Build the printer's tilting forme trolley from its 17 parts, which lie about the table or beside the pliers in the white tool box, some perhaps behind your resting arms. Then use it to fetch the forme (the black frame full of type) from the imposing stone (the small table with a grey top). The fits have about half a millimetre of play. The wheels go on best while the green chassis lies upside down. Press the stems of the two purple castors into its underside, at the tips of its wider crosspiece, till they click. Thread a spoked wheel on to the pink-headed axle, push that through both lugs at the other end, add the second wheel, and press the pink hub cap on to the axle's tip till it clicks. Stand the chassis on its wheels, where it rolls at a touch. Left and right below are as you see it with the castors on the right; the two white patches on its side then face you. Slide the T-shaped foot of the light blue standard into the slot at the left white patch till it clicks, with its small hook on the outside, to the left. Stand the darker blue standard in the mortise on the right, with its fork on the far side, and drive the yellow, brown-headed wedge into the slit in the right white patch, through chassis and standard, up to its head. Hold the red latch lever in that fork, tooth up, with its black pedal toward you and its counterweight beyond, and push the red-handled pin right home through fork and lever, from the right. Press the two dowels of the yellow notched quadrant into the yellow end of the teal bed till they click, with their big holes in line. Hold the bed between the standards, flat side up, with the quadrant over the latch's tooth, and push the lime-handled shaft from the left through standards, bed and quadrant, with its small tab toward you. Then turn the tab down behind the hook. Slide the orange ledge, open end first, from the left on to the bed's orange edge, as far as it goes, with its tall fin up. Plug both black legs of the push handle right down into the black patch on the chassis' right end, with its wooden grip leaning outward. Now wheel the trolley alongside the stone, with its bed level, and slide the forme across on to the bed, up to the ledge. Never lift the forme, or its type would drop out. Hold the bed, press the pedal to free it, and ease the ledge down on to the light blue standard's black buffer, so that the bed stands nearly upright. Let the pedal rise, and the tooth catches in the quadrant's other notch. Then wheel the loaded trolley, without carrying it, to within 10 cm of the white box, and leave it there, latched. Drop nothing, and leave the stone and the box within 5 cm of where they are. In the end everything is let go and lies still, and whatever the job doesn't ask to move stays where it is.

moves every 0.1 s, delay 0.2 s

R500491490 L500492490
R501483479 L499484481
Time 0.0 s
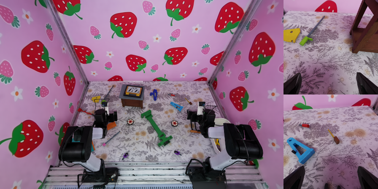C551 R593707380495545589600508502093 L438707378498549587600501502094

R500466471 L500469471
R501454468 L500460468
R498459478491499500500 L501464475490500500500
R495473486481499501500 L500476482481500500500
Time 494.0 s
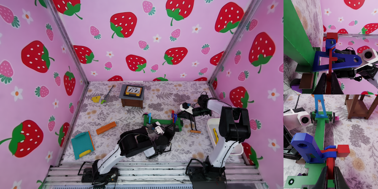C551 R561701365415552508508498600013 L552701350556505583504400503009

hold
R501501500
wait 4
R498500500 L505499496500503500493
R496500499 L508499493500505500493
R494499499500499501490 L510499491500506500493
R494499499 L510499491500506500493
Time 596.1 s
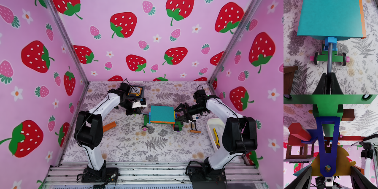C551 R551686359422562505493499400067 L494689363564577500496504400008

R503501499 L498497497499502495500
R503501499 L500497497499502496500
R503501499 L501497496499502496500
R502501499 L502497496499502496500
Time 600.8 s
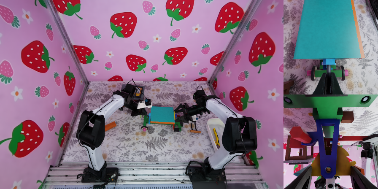C551 R551687358422562504493497400067 L504688360569572497493503400007

L498502502
L497502502
L497502502
L498502502
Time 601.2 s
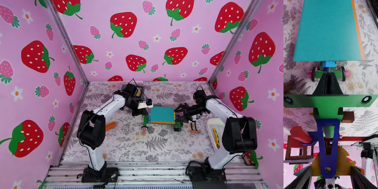C551 R551687358422562504493498400067 L505688361569573498493503400007

L498502502
L498502502
L498502501
L498502501
L498502500
L498502500
L499502500
L499502500
hold
L499502500
L499502500
hold
L500500500
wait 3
L500500501500500500533
L500500501500500500533
L501497500500500498519
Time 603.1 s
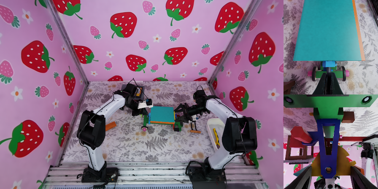C551 R551687358422562504493498400067 L504689361568574499494504400015

L503494499500501497500
L503493498500501497500
L503493498500501497500
L495485499500501500500
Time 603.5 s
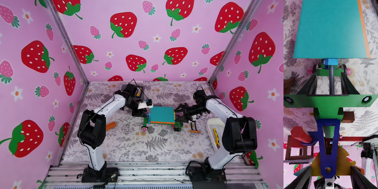C551 R551687358422562504493498400067 L504690361566575499494504400040

L487477500501501503500
L480478501501501507500
L473487500501501510500
L471497497500500512500
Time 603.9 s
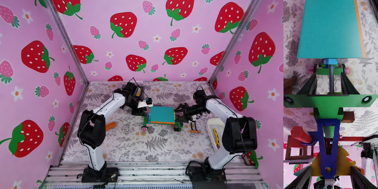C551 R551687358422562504493498400067 L503686362566575499494504400040

L478503495499501510500
L481503496500501509500
L483501499501501507500
L483500501501501507500
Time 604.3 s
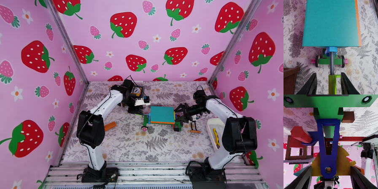C551 R551687358422562504493498400067 L497684362559581498494503400040

L483500501501500507500
L484500501501501507500
L485502500500501507500
L485502500500501507500
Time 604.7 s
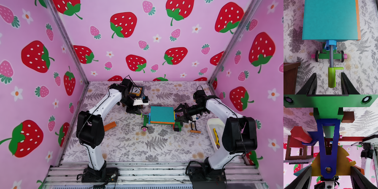C551 R551687358422562504493498400067 L494683362556583499494503400040

L488504500500500505500
L491505500500500504500
L493505500500500503500
L494505499500501503500
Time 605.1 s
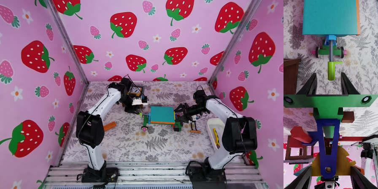C551 R551687358422562504493498400067 L491682362553585500494503400040

L494505499
L494505499
L495504499
L496504499
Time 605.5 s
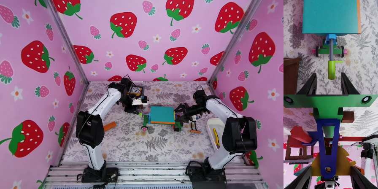C551 R551687358422562504493498400067 L491683363552586500493504400040

L498503499
L499503499
L500502499
L500502499
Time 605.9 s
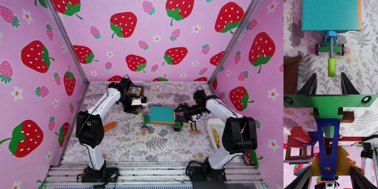C551 R551687358422562504493498400067 L490683363550586500493504400040

L500502499
L500502499
hold
hold
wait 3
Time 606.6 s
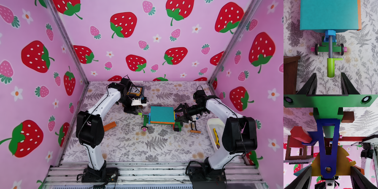C551 R551687358422562504493498400067 L489684362550587499493503400040

L502499498501499504500
L504498497503499507500
L506497496504499509500
L506499496504499507500
L504499499504499504500
L502501501503498502500
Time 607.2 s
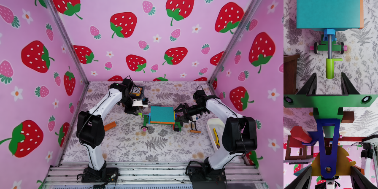C551 R551687358422562504493498400067 L490685361545589500492504400040

L503501503504498501500
L504498503504499500500
L505498504504499499500
L506498503504499499500
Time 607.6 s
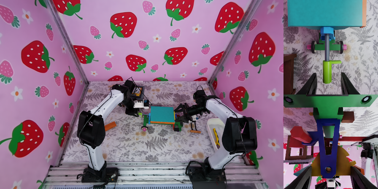C551 R551687358422562504493498400067 L490688361541591500493503400040

L506501503504500499500
L507501502504500499500
L507498503504500498500
L506496503504500498500
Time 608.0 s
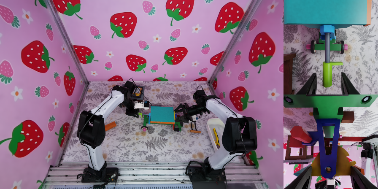C551 R551687358422562504493498400067 L490690361541591500493503400040

L506493503504500498500
L505493503504500499500
L505492502503500499500
L505492502503500499500
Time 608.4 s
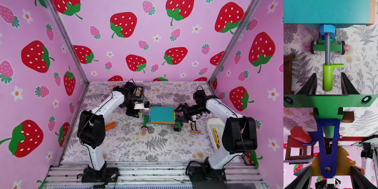C551 R551687358422562504493498400067 L490691361541591500493504400040

L504493502503500499500
L503493503503499499500
L501493503503499499500
L501493502
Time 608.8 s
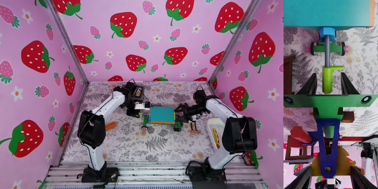C551 R551687358422562504493498400067 L491691361541591501493504400040

L500495501
L500497500
hold
hold
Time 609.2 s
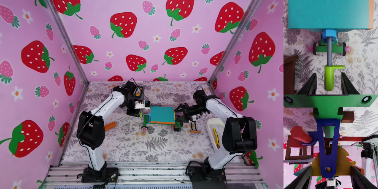C551 R551687358422562504493498400067 L492689361542591503494506400040

L500500500500500500495
L500500500500500500495
L500500500500500500495
L500500500500500500495
L500500500500500500495
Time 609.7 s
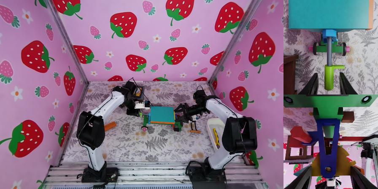C551 R551687358422562504493498400067 L491689361542591503494506400035

L500500500500500500495
L500500500500500500495
L500500500500500500495
L500500500500500500495
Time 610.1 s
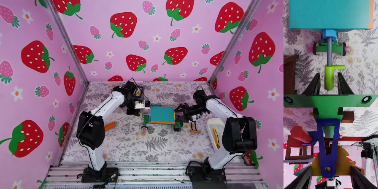C551 R551687358422562504493498400067 L491689361542591503494507400028

L500500500500500500495
L500500500500500500495
L500500500500500500495
L500500500500500500495
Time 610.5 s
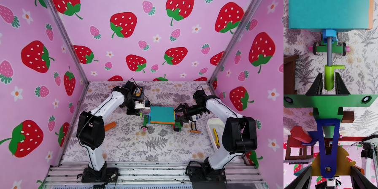C551 R551687358422562504493498400067 L491689361542591503494507400021

L500500500500500500495
L500500500500500500495
L500500500500500500495
L500500500500500500495
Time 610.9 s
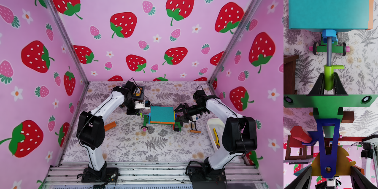C551 R551687358422562504493498400067 L491689361542591503494507400015

L500500500500500500509
hold
hold
hold
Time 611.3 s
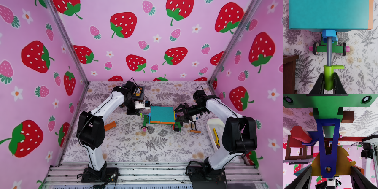C551 R551687358422562504493498400067 L491689361542591503494507400015

hold
L500501501499501498500
L501502501497501496500
L504503501497501495500
L508504499497502494500
L510505499497502493500
L512506498497502493500
L511506498497502492500
L510507498496502492500
L508506498496501493500
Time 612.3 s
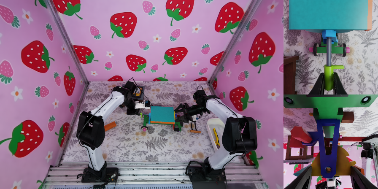C551 R551687358422562504493498400067 L492689361543590503494507400015

L507506498497501493500
L506507498497501493500
L506507498497501493500
L505506498497501495500
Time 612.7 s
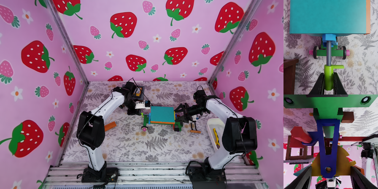C551 R551687358422562504493498400067 L494689361547588503493506400015

L503505498498501496500
L505504498498501498500
L506504497
L507504498498501501500
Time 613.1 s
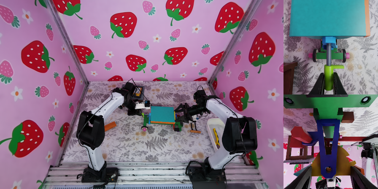C551 R551687358422562504492498400067 L495690361551586501493506400015

L507503498
L507503498
L506503499
L505504499
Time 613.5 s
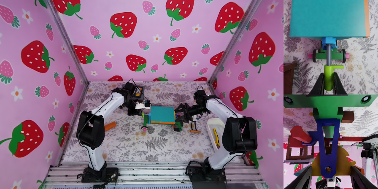C551 R551687358422562504492498400067 L495690361552586501494505400015

L504504500
L504504500
L504504499
L503504499
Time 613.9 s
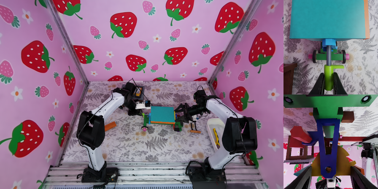C551 R551687358422562504492498400067 L496690361552586501494505400015

L501504499
L500503499
L500504499
L500503499
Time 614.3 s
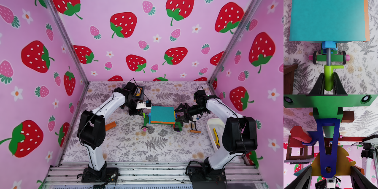C551 R551687358422562504492498400067 L497690361552586501493505400015

L499503499
L499503500
L499503500
L498501500
L497499500
L500499500
L503499499
L506499499
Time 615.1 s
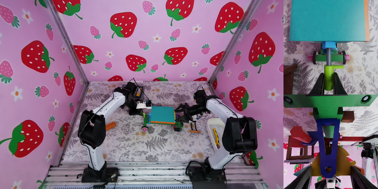C551 R551687358422562505492498400067 L497690361551586500493505400015

L505499499
L507499499
L507499500
L507499500
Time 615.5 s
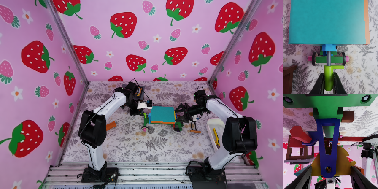C551 R551687358422562504492497400067 L498690361551586500493504400015

L507499500
L507499500
L506499500
L504499500
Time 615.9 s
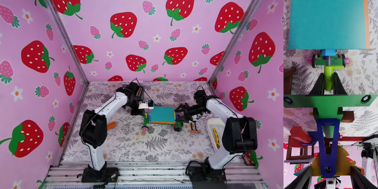C551 R551687358422562504492497400067 L500690361551586500493503400015

L502499500
hold
hold
hold
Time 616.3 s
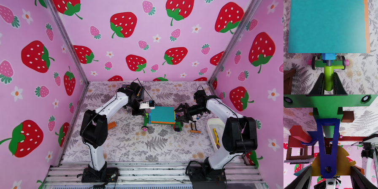C551 R551687358422562504492497400067 L501690361551586500493503400015

L502499500501500500490
L505499500
L507499499500500500487
L508499499499500500487
R499499500 L508498499499501499487
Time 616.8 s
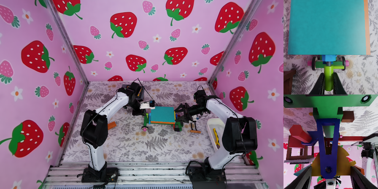C551 R551687358422562504492497400067 L502690361551586500493504400015

R498499500500499501490 L508497498500501497490
R497499500 L506497497500501497490
R497498500 L505497496
R498499500 L505497496499501497490
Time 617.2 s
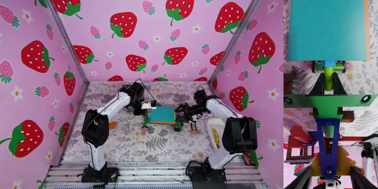C551 R551687358422562504492497400067 L504690361551586499493503400015

R499499500 L503498498500501498490
R500499501 L500499499500500499490
hold
R500500500 L499499499
R501500501500500500490 L497500500
L497500500
